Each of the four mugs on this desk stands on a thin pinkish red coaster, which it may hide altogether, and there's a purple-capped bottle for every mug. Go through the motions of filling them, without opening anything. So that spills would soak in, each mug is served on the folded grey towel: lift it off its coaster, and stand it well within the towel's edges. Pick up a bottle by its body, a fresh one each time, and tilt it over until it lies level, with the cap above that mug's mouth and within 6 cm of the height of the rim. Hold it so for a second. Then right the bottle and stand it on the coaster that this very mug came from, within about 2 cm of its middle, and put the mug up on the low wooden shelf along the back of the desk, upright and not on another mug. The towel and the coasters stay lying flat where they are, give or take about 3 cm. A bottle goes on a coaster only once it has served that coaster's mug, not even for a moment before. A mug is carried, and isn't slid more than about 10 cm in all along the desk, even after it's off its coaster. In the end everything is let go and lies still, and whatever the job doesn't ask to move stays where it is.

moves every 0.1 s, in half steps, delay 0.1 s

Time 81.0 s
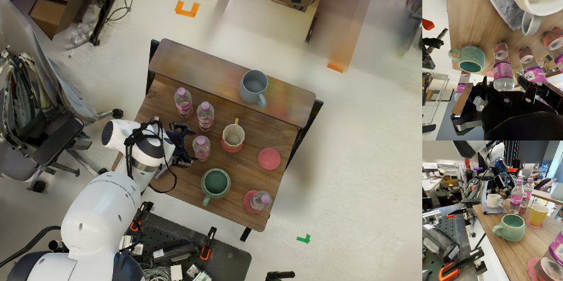C576 R490777311565576505491501600088e446645222

R530530514503498505500
R514518513503496505500
R502510511503496505500
R496506509503496505500
R497504508503496505500
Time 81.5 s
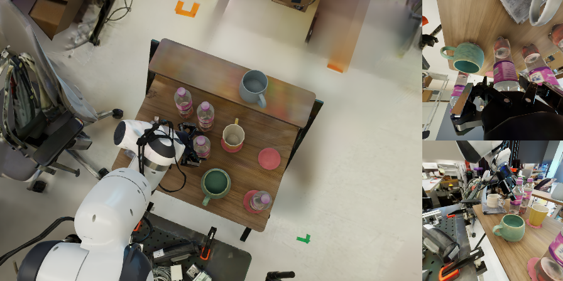C576 R495780312565576505491501600088e448648225

R497506506503496505500
R497506506503498505500
R498506502501498504460
R500504500501500504460
R498502498500500502460
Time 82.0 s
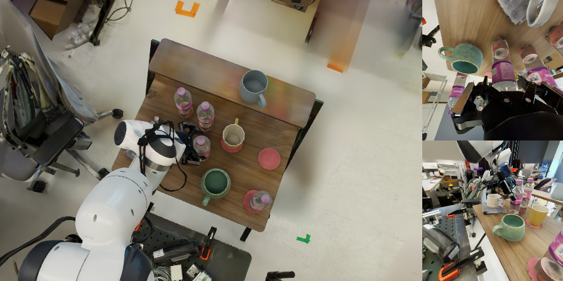C576 R495781313563577507490500599080e448648225

R498502498500500502460
R496500497500500500460
R496500497500500500460
R496500497500500500460
R496500497500500500460
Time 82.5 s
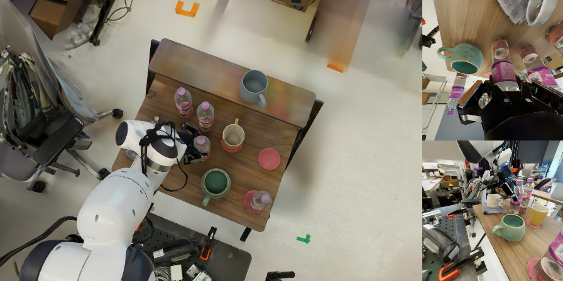C576 R495781313563577507490499600060e449648225

R496500497
R496500497
R496500497
R496500497
R496488497
R496476497
R491458492497500504490
R486440487497500508490
R472430473491502519490
R463426457485504528490
R448432440481506537490
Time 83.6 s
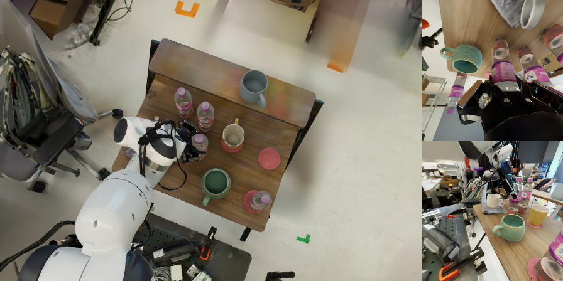C576 R492777314559581506490500599060e449645222

R439438430478506543490
R430446424475506546490
R424452423473508548490
R418460426473508550490
R413466431475508550490
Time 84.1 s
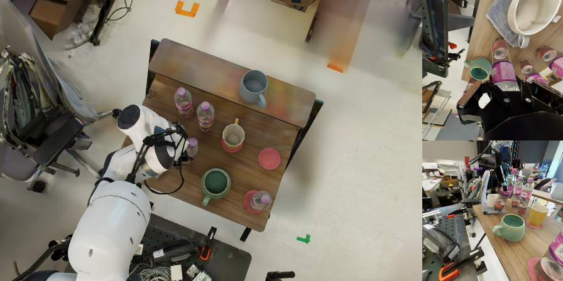C576 R481770305533594493492510599060e451639213

R409472441476508553490
R407476451478510553490
R407480463480512553490
R407482477482512556490
R408484494484512556490
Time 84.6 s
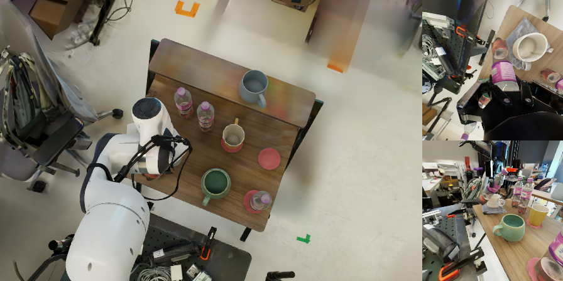C576 R465768297502598480494520598060e452637210

R408490506485512558490
R407498520487512561490
R408504528489512563490
R410506537491512563490
R413508545491512563490
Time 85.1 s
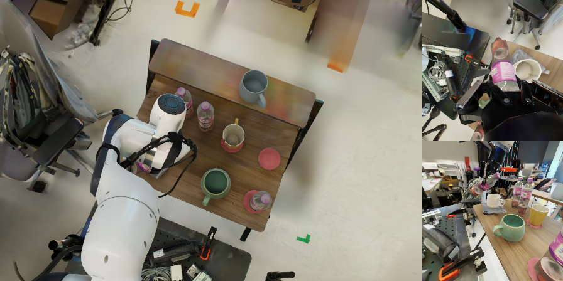C576 R449768297468591475494524597060e457641214

R414508552491512563490
R414510560490512565490
R417516564491510559490
R427518566493508552490
R436518562494506544490
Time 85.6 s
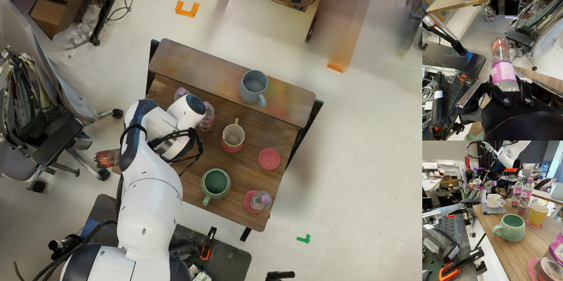C576 R436773304438575476493526596060e465651223

R453506544496504532490
R461502538498502524490
R466498532497500518490
R466494529497500516490
R467494525495500515490
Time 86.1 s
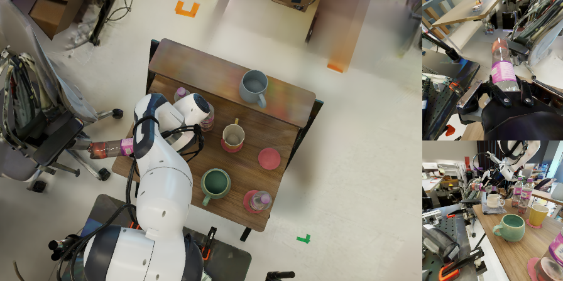C576 R430778311428566477492525596060e469662230

R470496521496500513490
R472496517496500513490
R472496517496500511490
R472496517496500509490
R471498517496500509490
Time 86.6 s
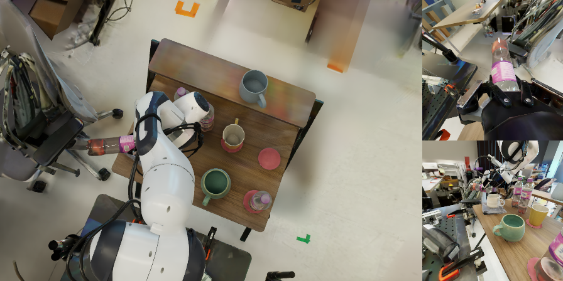C576 R428780314426563477491525597060e470666232

R473494513495500507490
R476492510495500507490
R480488509495500507490
R482486507495500505490
R483486505495500505490
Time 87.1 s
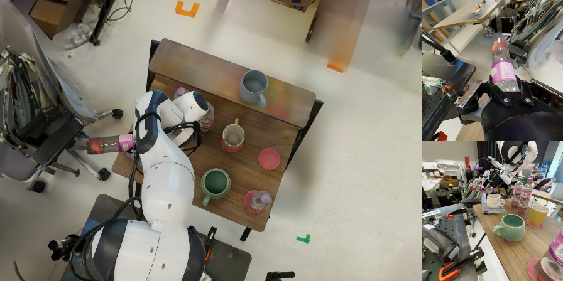C576 R426782315426563477491524597060e470668234

R483486503495500505490
R486490501495500505490
R492496501
hold
hold
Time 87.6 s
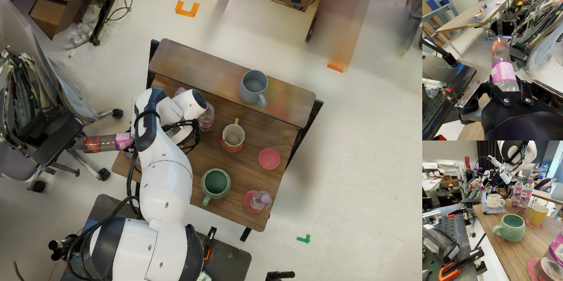C576 R424780316424560476490525596060e469668234

hold
hold
hold
hold
hold
hold
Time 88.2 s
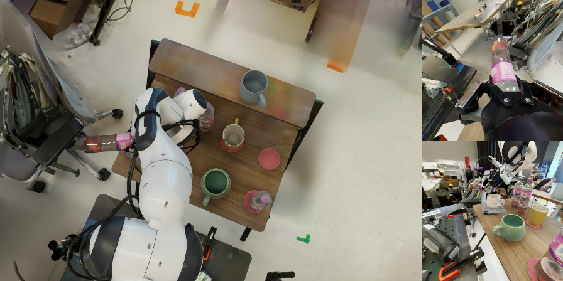C576 R424780316424560476490526596060e469668235

hold
hold
hold
hold
hold
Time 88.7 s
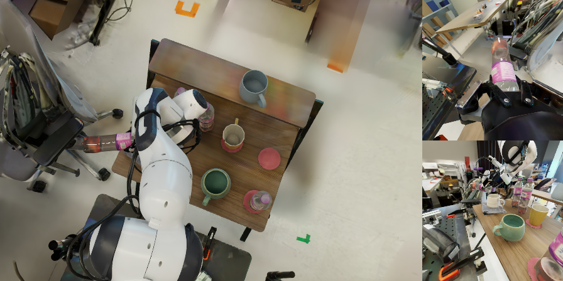C576 R424780316424560476490526596060e469668235

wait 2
R509492496
R518486493
R546468482501500496490
R574452471501500492490
R594442462502498486490
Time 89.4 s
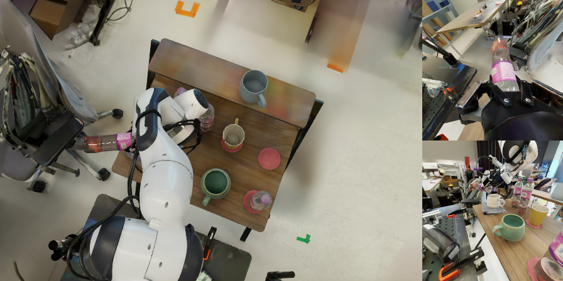C576 R426779315424560476491526596060e469667234

R602440455504496480490
R599444447504496476490
R572462450504494478490
R570468450503494474490
R574470448503492470490
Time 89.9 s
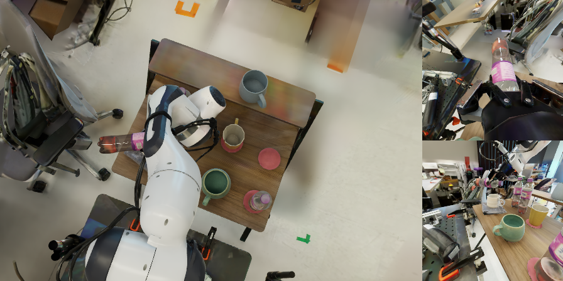C576 R442769313429567478494525597060e470659228

R582470450504494466490
R592468452505494462490
R596466454505494458490
R593470458505496458490
R594474462506496456490
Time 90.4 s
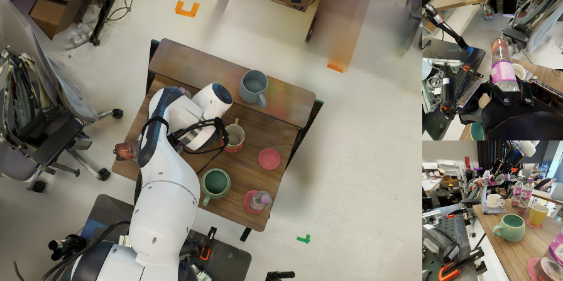C576 R457762307443579477495525597060e467651222

R596478464506496456490
R595482468507494459490
R596486473507494459490
R600486475507492459490
R598488477507492459490
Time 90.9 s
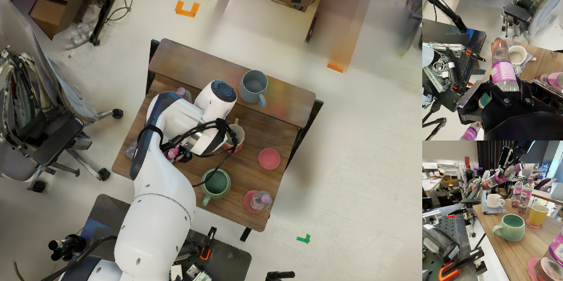C576 R474757304462590478498523597060e464644216

R599490479507492459490
R601490482507492459490
R601492484507492461490
R602494486509490461490
R601496490509490461490
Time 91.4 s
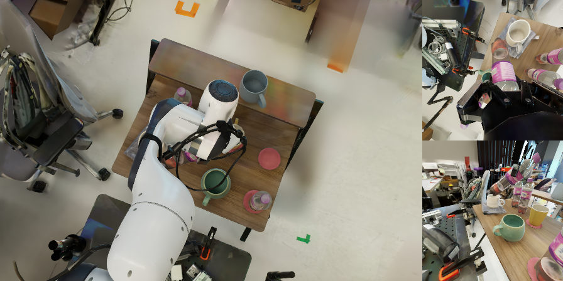C576 R492755302484597480500520598060e462642213

R601498490509490461490
R601500494509490463490
R600502496509488463490
R600504498509488463490
R600508500509486463490
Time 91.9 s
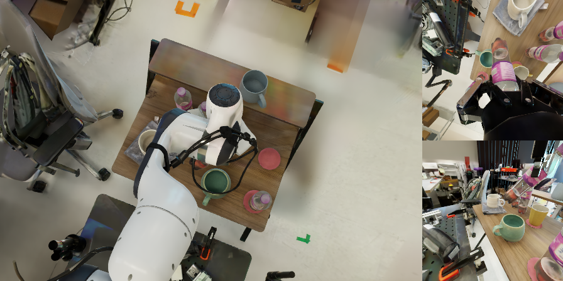C576 R510754302503599484501516599060e462641212

R599512504511486463490
R597516505510486465490
R596522509510486465490
R595528513511486463490
R591532516508484465490
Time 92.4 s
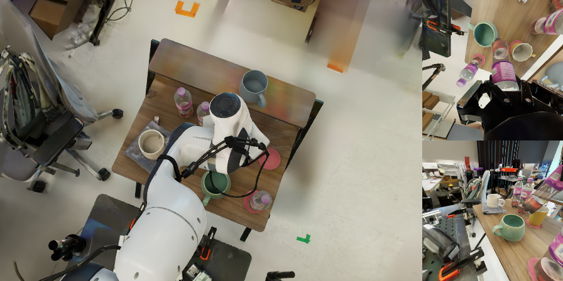C576 R531755302526596491500510600060e463642212

R588538520509484463490
R586542521511484461490
R575542522510484465490
R571550521510484467490
R567556522508484467490
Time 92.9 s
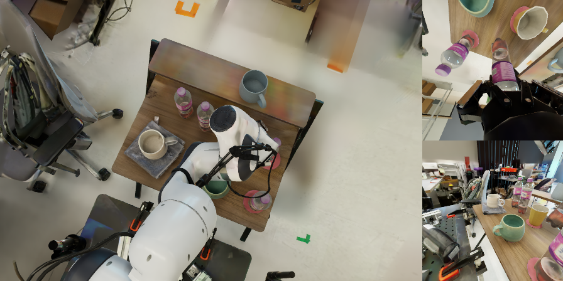C576 R548760305547588498498504600060e465646217

R553552522507484473490
R540556524506486479490
R532556526503486482490
R528550527503486484490
R520544526502486488490
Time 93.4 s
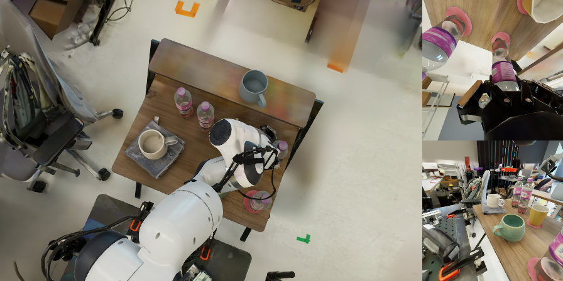C576 R558769305559581503495500600060e466651223

R512540523501488492490
R507536519501488494490
R503532519499488496490
R501532516499488496490
R499530516499488496490
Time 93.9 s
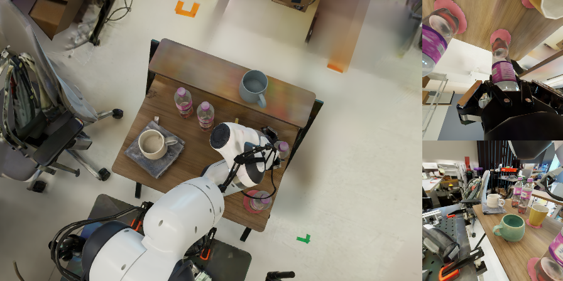C576 R560774306562578504495499600060e467656227

R499530516498488498490
R499532514498488498490
R498526514498488498490
R498520514500488498490
R498516514498488498490
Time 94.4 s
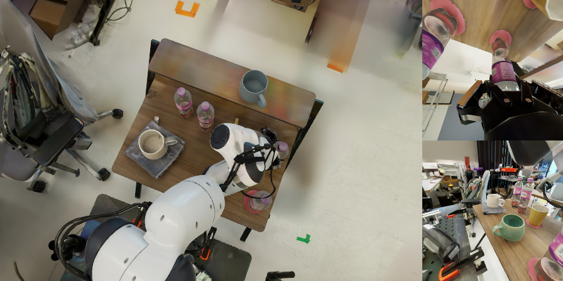C576 R561777307562578504495499600060e467658228

R498512514498488498490
R496512511498488498490
R496512511498488498490
R496512509498490500490
R497510506
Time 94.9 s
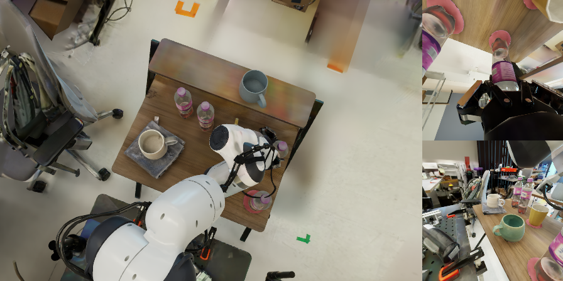C576 R560778308563578506492500600060e467659229

R499504504
hold
hold
R502496498
hold
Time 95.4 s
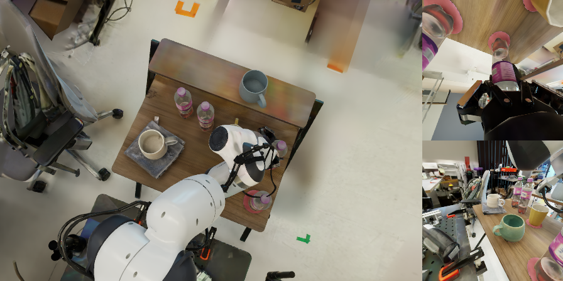C576 R560779309563578507490500599060e467660230

hold
hold
hold
R498506498
R498514498
R498514498500502500529
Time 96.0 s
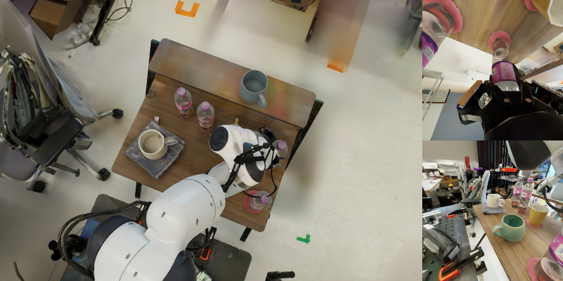C576 R560779309563578507489500599060e467660230

R498514498500502500529
R500508500502502500529
R500504500502502500521
R490492500502502500512
R480480498
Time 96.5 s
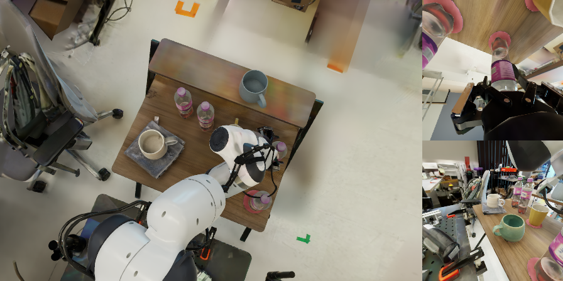C576 R561780308563578507489500599087e467660230

R456460494
R433442490
R408432479
R392428468498504502500
R383444463495502503500
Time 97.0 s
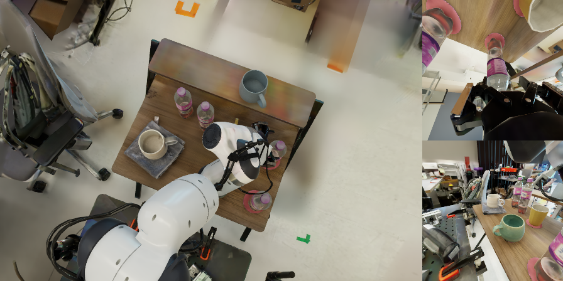C576 R554773312563577509487499599088e464656228

R380460458493498505500
R386474457493496507500
R387490459493494507500
R387498461492492509500
R384504465492492509500
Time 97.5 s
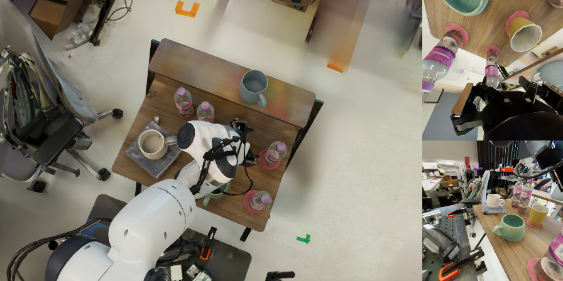C576 R536767311561579512480501598088e456646222

R410502468493496507500
R410504470493494505460
R408504471493492505460
R397508473493490507460
R417506473493494505469
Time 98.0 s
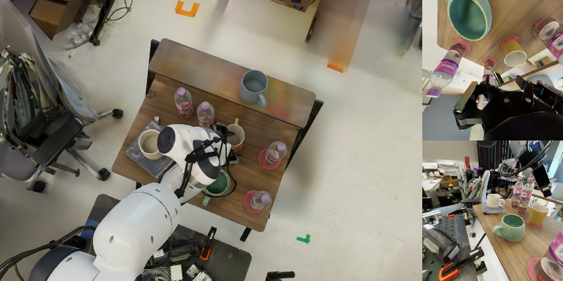C576 R520769311556581514473502596070e452643219

R415506475493494505479
R411506474493494505489
R401508474493492505500
R419504473493494503500
R417504473493494503500
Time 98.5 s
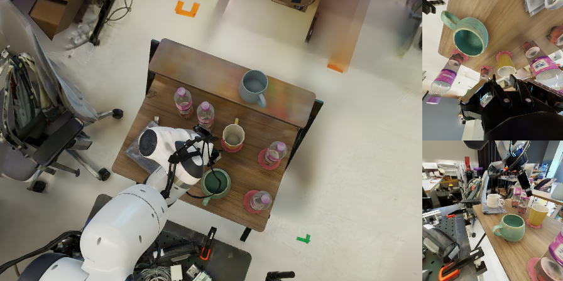C576 R505772311552584516465503594044e449641217

R416506473493492503500
R403508472493490503500
R424504472495494503500
R420504471495494503500
R418504471495494503500
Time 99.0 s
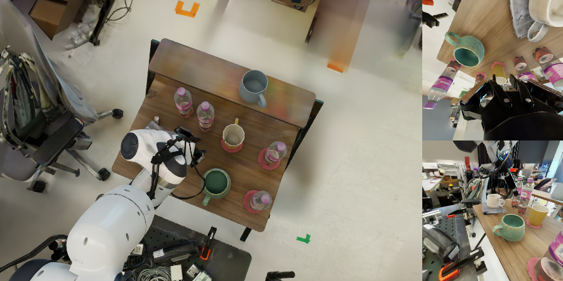C576 R491774311548586518457505590044e446640216

R405506473495490503500
R423502474496494501500
R419502473496494501500
R417502473498492502500
R408504471495490503500
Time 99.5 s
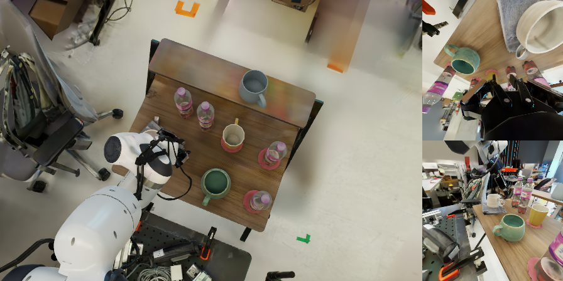C576 R477777311545587520450506586044e443640216

R428502471498494502500
R424504472497496504500
R426504472498496502500
R424504472498496502500
R434502474
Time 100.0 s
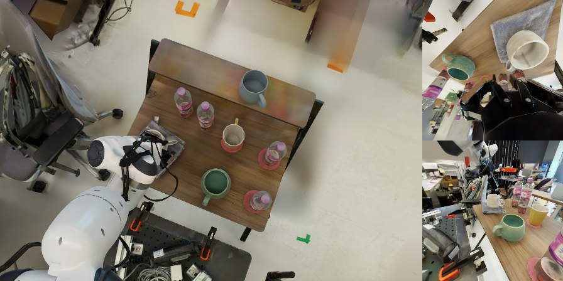C576 R463779311541588523443506582044e440639216

R444502474498500502500
R456502474
R464502473
R468502474498506500500
R470502474498506498500
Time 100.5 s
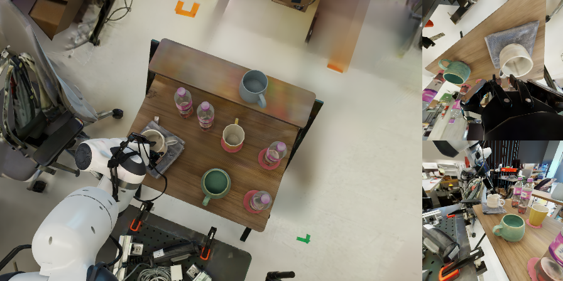C576 R454780310539589524440505579044e438639216

R474502473498506498500
R476504473498508498500
R478504474498508498500
R480506476498508498500
R486504477498508498500
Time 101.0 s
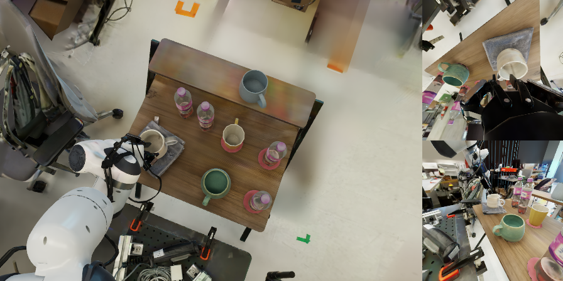C576 R449780310539589524439505579044e437639216

R490504478496506497500
R494504479496506497500
R496504479496508497500
R498502479498508498500
R498502479498508498500
R495502481498506498500
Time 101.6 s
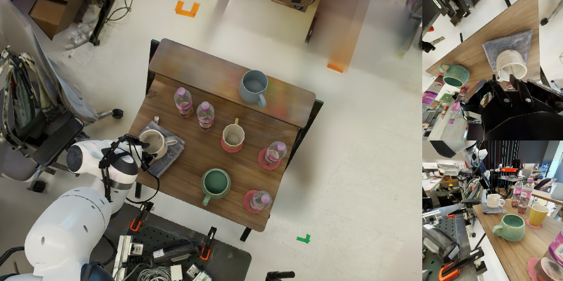C576 R448781309539589524440505580044e436639215

R497500485
R497498491
R499496496
R500494498
R502494498
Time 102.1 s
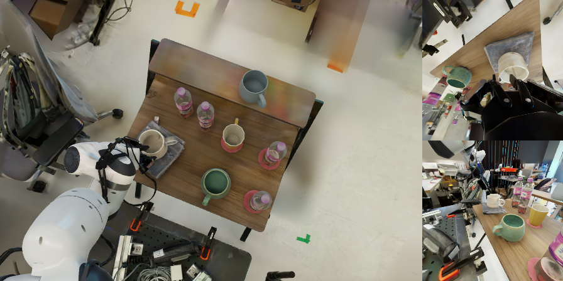C576 R447782307541589522442507581044e436639215

R502494498
R500496498
hold
hold
hold
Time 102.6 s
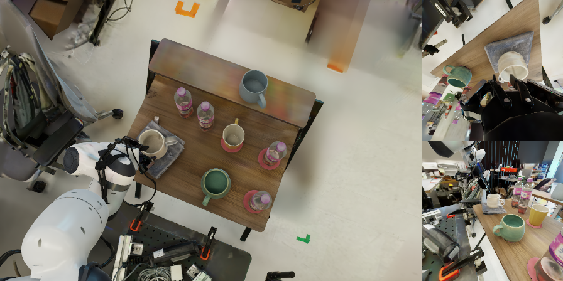C576 R447781307541589522442506581044e436639215

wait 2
R511524508
R522546514
R529566519
R534580526
R528576536
R522568538
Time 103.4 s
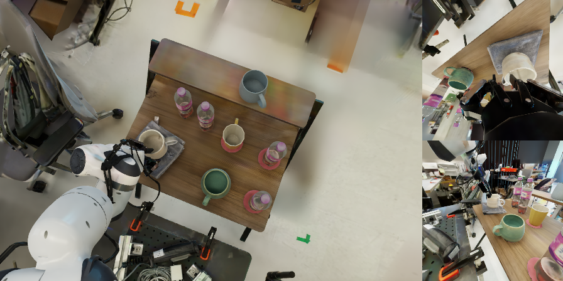C576 R451787305542589520443508582044e436641218

R512550537504496503500
R506534534504496503500
R503524529504496503500
R501516527506496503500
R502516525504496503500
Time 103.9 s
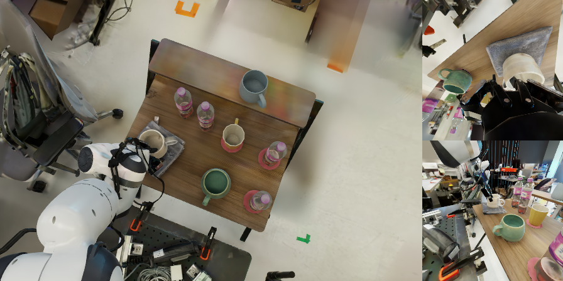C576 R453792307542589520443509582044e435645223

R502516523504496503500
R503516519
R503514515
R503510509502500502460
R501504504502500502460
